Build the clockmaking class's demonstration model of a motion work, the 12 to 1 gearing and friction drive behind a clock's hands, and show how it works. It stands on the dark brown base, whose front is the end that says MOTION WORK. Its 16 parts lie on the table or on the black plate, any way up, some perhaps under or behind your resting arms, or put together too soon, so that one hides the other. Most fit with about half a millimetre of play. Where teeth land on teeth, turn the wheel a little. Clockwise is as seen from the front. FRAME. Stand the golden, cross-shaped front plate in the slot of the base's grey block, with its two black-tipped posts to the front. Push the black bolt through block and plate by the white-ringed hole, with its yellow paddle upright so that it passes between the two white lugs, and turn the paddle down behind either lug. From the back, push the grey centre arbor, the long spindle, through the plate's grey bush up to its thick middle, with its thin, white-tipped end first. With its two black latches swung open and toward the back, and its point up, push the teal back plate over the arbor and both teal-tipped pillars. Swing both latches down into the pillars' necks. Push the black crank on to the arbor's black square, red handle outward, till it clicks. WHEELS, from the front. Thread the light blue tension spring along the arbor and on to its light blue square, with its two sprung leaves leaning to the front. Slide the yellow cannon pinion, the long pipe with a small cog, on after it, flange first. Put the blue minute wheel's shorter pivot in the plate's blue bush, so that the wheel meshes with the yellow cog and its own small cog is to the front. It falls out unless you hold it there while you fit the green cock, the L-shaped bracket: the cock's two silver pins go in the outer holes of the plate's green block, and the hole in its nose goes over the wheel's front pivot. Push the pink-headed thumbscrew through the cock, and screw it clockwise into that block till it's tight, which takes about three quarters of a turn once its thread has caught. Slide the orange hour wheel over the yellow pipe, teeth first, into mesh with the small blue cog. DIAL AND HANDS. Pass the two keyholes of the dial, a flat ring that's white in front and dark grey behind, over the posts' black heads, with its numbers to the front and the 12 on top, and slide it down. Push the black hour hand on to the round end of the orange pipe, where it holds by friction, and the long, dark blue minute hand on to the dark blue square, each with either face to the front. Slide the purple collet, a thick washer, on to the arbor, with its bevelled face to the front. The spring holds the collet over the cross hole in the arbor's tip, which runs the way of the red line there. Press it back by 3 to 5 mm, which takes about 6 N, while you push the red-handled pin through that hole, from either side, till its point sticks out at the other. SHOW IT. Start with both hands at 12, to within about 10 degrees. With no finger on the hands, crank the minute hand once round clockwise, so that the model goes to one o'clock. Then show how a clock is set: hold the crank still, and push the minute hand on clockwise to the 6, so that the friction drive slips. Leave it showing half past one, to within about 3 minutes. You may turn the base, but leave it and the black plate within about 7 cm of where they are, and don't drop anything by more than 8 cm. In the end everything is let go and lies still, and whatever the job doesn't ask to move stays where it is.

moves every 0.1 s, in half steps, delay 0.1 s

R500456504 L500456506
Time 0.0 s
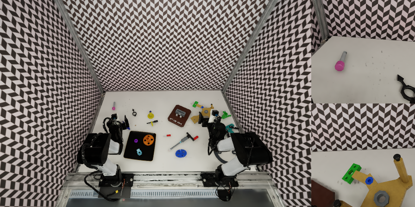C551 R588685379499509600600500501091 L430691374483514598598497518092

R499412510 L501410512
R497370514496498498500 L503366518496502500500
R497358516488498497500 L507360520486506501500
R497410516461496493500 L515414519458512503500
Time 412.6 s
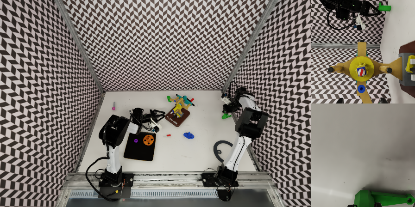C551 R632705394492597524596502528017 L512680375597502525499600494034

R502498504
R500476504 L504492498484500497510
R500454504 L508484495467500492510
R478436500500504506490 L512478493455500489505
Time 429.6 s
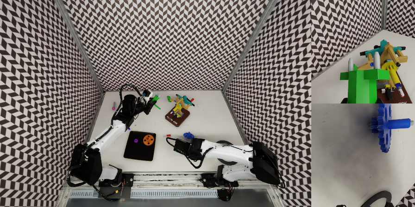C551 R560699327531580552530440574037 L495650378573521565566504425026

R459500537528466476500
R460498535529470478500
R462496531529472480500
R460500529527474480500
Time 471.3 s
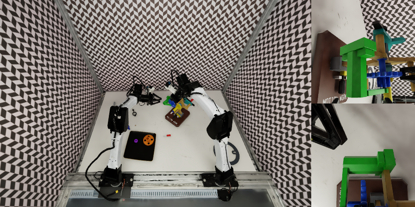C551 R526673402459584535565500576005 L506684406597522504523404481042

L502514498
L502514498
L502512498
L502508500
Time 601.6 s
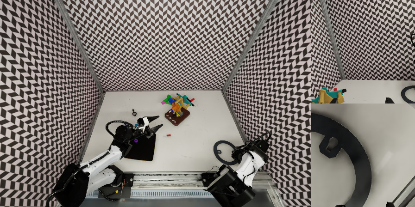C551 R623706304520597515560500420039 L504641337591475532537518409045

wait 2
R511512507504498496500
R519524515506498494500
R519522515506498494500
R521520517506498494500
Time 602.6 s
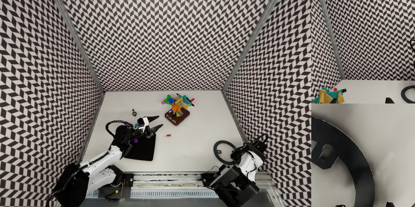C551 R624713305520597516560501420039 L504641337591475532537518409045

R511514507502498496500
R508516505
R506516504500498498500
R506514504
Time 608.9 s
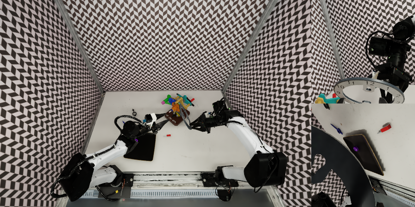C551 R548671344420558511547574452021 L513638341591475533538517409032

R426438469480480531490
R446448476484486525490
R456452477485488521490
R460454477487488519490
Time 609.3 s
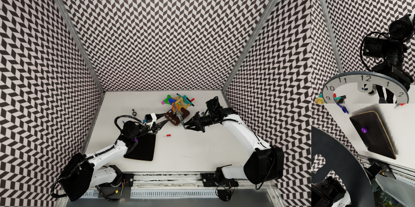C551 R541666341414552501544574450021 L513638341591475533538517409032

R460456477489488519490
R464458476489488519490
R471462480491490517490
R473462484493490515490
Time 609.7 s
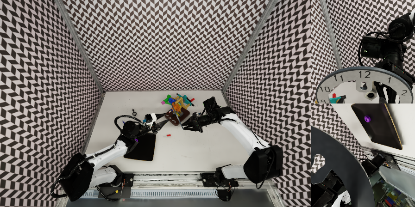C551 R536664338412547495543574447021 L513638341591475533538517409032

R473462484493490515490
R473462482493490515490
R475464482493490515490
R479468483495492512490
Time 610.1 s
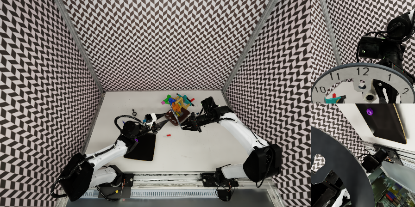C551 R533662337411545491542573447021 L513638341591475533538517409032

R485470487497494510490
R487472491497494510490
R489472491499494510490
R489472491499494510490
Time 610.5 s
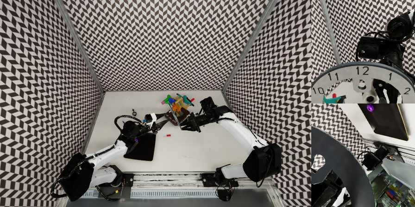C551 R533661337411544490542573446021 L513638341591475533538517409032

R489474491499494510490
R491478491501496508490
R495486492500498506490
R498492496
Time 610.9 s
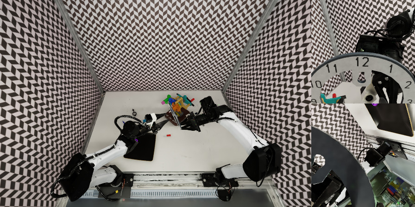C551 R532659336409541488540574447021 L513638341591475533538517409032

R500496498
hold
hold
hold
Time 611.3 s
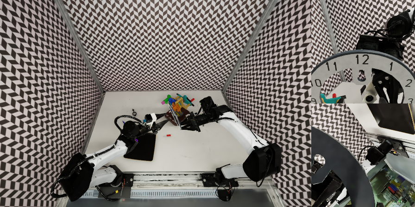C551 R531658336409540488540574446021 L513638341591475533538517409032

L506498504
L512498505
L517496509
L519498511
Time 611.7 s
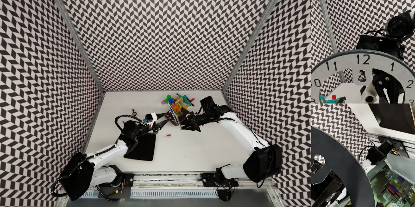C551 R531658336409540488539575447021 L514638341591475533538517409032

R500504500 L519498511
R500504500 L519498509
R500504500 L519500509
R502504500 L517500511
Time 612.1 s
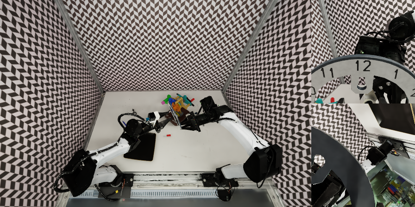C551 R531658336409540488539575447021 L517637342591475533537516409032

R502504500 L517500511
R502504500 L519498511
R502504500 L519498511
R502504500 L519500511
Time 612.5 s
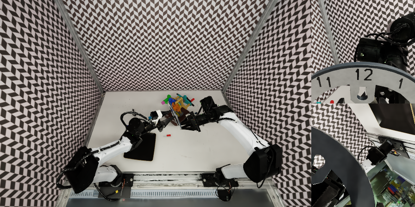C551 R531658336409540488539575447021 L520636343591475533537516409032

L513506509
L515506509
L515506507498502502500
L515504507
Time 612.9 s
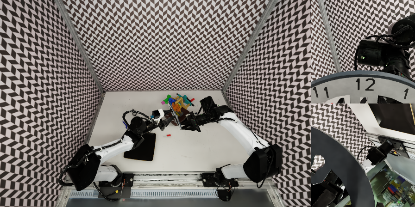C551 R531658336409540488539575447021 L522635344591474533538517409032

L508506505
L506508502
L504508502
L504508502
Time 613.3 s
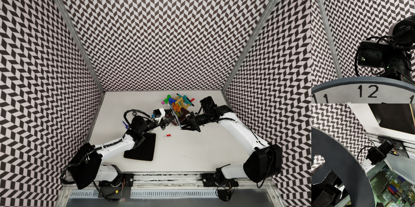C551 R531658336409540488540575447021 L523634345591474533537517409032

L504508502
L504508502
L502506500
L502504498
hold
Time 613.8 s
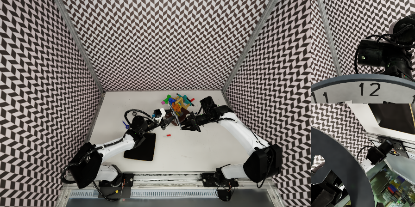C551 R531658336409540488540575447021 L523635345591475533537516409032

hold
L500502498500500502467
L500502500500500502467
L498500504500498500477
L498500504500498500477
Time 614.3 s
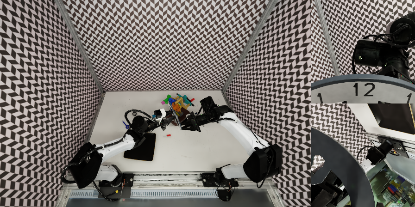C551 R532658336409540488540575447021 L524635344592475531536517408023

L498500504500498500477
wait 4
R498500500500500500517
R498500500500500500517
R500500500500500500515
hold
hold
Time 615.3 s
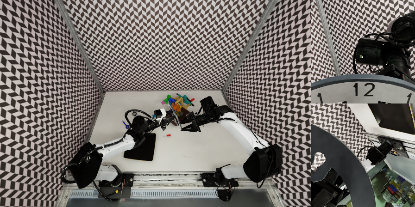C551 R532658336409540488540575447036 L524636345592476532537516408023

hold
L500496498
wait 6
R519494491498496500500
R539486483496494498500
R552480500508496499500
R556474522522496502500
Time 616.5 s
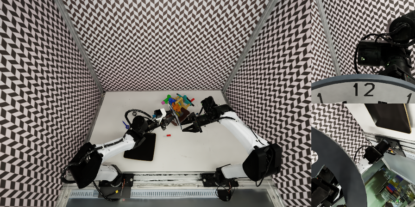C551 R536658336410542488541574447036 L524636345591476532537516408023

R537484519532492502500 L497520520494494500490
R521496511534488502500 L495542542488486503490
R508504501536486499500 L492560561482482505490
R506510504536488499500 L483570569478476506490
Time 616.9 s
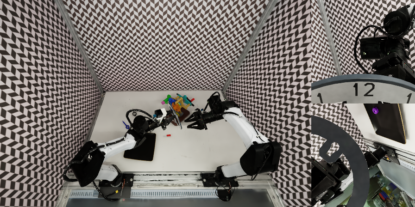C551 R541657339410542492542581458036 L524639347591478534538515409023

R504514506538488497500 L477572570476474506490
R505516508540488497500 L475572566478474504490
R505512510542488497500 L472578564476474506490
R505510512544490497500 L470584562476474506490
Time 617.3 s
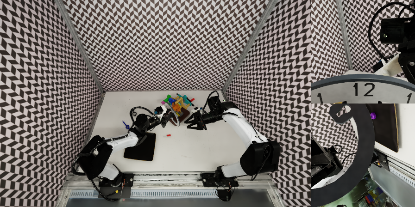C551 R542661341411545493545586475036 L522650359587486547549508413023

R505510510544490497500 L466586561476474506490
R503510512546490497500 L468588560476474506490
R503508514546490497500 L468590560476474506490
R503508516544490497500 L470586558476474504490
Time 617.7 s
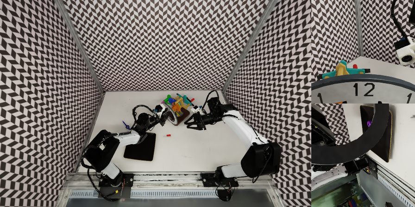C551 R542664342412547497547588491036 L519660367582493557557502418023

R503510518550488494500 L490560559482480501490
R503512520556486494500 L512534559490486499490
R504512522560486494500 L515508543496490496490
R504512522564484493500 L506498524498492496490
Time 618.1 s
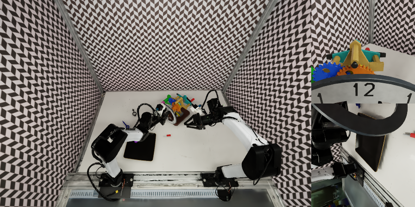C551 R543669345413550502549586514036 L520670377577500564564497423023

R502510524564484491500 L496502504
R502508526566484491500 L496504502
R500504528566484491500 L496504500
R500504526566484491500 L496504500
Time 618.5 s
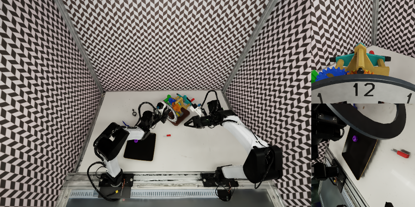C551 R544672347415552509551578536036 L520669377576500565565496424023

R500502526565484489500 L496504500
R500500526567484489500 L498504500
R498498526567484489500 L498504498
R498496528567484487500 L500504498
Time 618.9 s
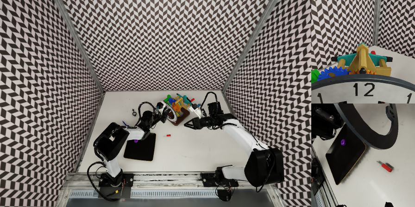C551 R545676351417552518551560561036 L519669378575500566566495425023

R498494528567484487500 L498504498
R500492528567484487500 L500504498
R500490526567486487500 L500504498
R500488526567486485500 L500504498
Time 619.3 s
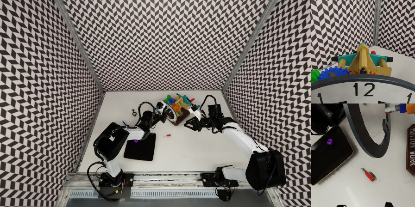C551 R545678354419552526549538578036 L519669378575500567566495425023

R500484528567486485500 L500504498
R498482528567486485500 L500504498
R500482526565488485500 L500504498
R500482524565488483500
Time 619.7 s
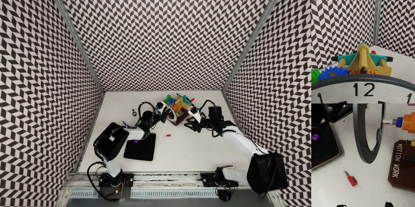C551 R546679357421550535546511588036 L519670378575500567566495425023

R500478524567490483500
R500474524567490483500
R502472524567490483500
R502470524567492481500
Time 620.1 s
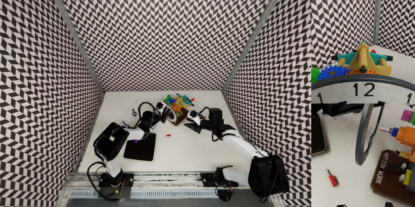C551 R547679359423546543541484590036 L519670378575500567566495425023

R502468522567492481500
R503466520567494481500
R503464518567494481500
R503462518567494481500
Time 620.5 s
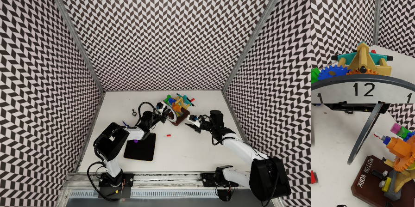C551 R548678361425541552534457583036 L519670378575500567566495425023

R503460516567496479500
R505458514567498479500
R505456512565498479500
R507454512565500479500
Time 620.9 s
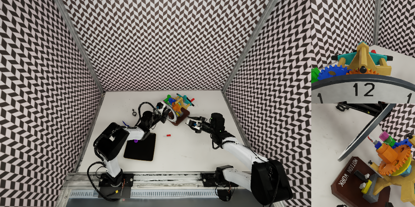C551 R549676361428534560526433569036 L519670378575500567566495425023

R503458510551500486500
R501464508535500491500
R497466508524500498500
R496470506516500501500
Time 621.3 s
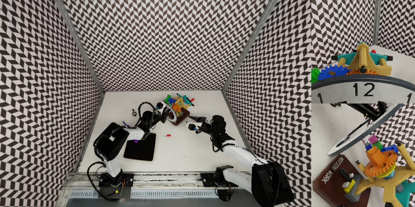C551 R550674362430529565521421558036 L519670378575500567566495425023

R496474504512500501500
R496478502510500501500
R496482502508500501500
R498484502
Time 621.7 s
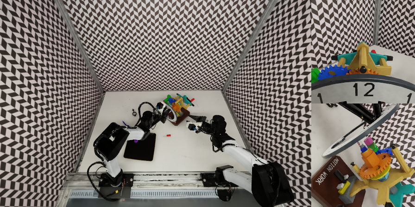C551 R550672362429526566520418554036 L519670378575500567566495425023

R500492502
R500496500
hold
hold
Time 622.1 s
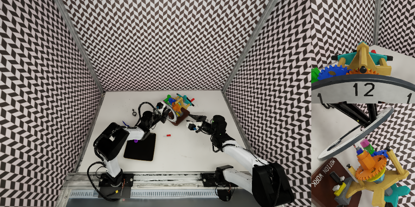C551 R550671363429524567521417552036 L519670378575500567566495425023

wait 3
L506500506
L513500513
L519500519
L526498526
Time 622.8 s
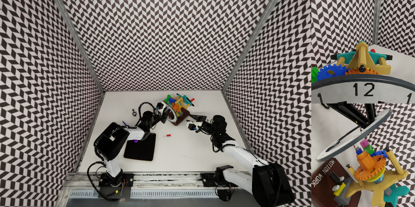C551 R550671363429524567521417552036 L520671378575501566566495425023

L528490528
L528490528
L526492526
L522496527
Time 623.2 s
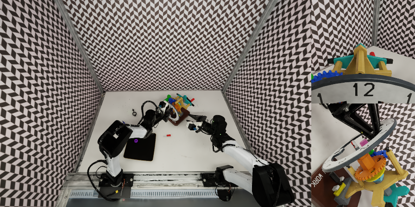C551 R550671363429524567521417552036 L524670381575499566566495425023

L518500523
L514502521
L513502519
L513504519
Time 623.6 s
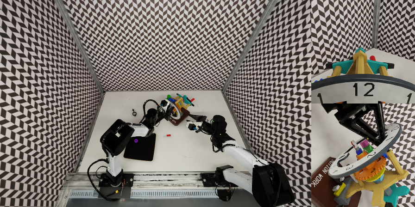C551 R550671363429524566521417552036 L526670383575499566566495425023

L513502519
L513502519
L513504519
L511504515
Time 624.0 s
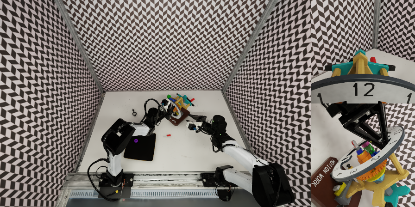C551 R550671363429525566521418553036 L527669384575499566566495425023

L509504513
L507504512
L505502512
L505502512
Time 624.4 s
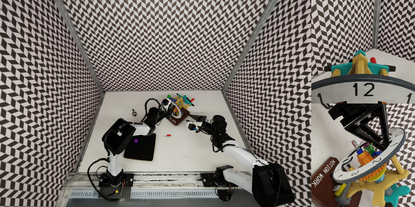C551 R550671363429525566521418553036 L528669384575499566566495425023

L505502512
L505504510
L502504506
L500506502
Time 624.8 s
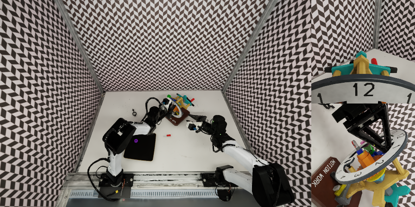C551 R550671363429525566521418553036 L529670386575500566566495425023

hold
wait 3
L502498502
L502498502
L504498504
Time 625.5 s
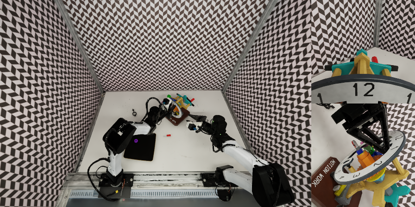C551 R550671363429525566521418553036 L529670386575501566566495425023

L504498504
L504498506
L504500504
L504502504
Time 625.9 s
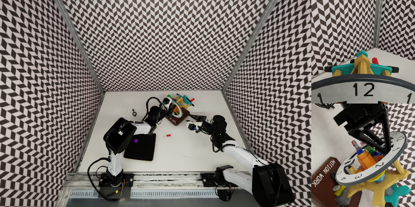C551 R550671363429525566521418553036 L529670387575500567566495425023

L504502504
L506500506
L506500506500502502490
L506500506
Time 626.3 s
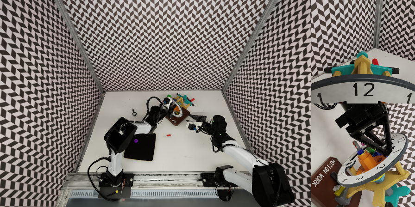C551 R550671363429525566521418553036 L530670387575500566566495425023

L506502504
L506502504
L506502504
L506500504
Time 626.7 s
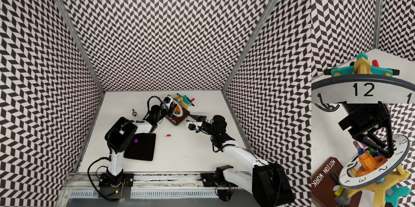C551 R550671363429525566521418553036 L531669388575500566566495425023

L504498502
L504494502502500500490
L502488502
L502494504
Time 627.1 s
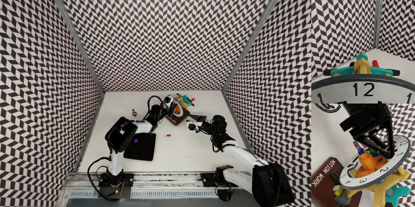C551 R550671363429525566521418553036 L531669388575500566566495425023

L502502504500500502490
L504502500
L508502495500502500490
L506494498502502500490
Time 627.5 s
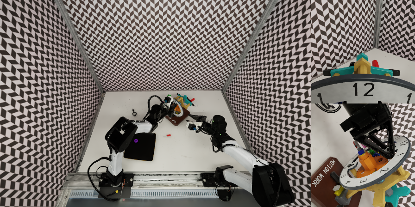C551 R550671363429525566521418553036 L531670389575501566566495425023

L506488498504502498490
L504492498
L504496500502502500490
L502498498
L500500498500500502490
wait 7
